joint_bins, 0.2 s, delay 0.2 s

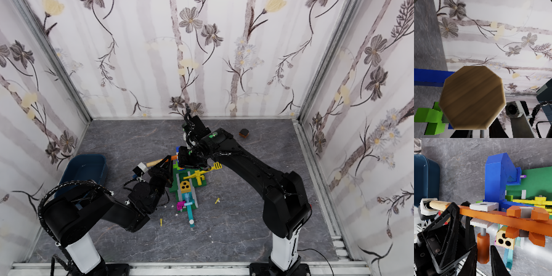R joints 40 105 97 -52 -16 35, 325 25 203, 18 52 -84, 19 -85 -49, 13. L joints -41 102 25 82 -25 -96, 357 81 184, 95 -30 8, -3 16 99, 14. Camera -128 -65 903, 64 0 -77, 0 -100 0

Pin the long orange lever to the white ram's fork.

127 131 132 127 128 127 26 128 128 128 128 128 128 28
